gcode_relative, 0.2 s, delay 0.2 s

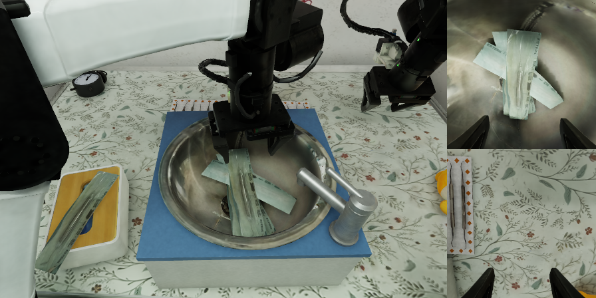R 417 -308 120, 33 -1 -94, -1 -100 1, 59. L 247 -16 151, 2 -3 -100, 21 -98 3, 72. Camera -71 13 486, 70 3 -72, 3 -100 -2

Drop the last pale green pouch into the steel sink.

T1 G91 G1 X0.0 Y0.0 Z0.0 A0.0 B0.0 C0.0 S60.3
T2 G91 G1 X-6.3 Y28.3 Z6.5 A0.0 B0.3 C-2.3 S73.2
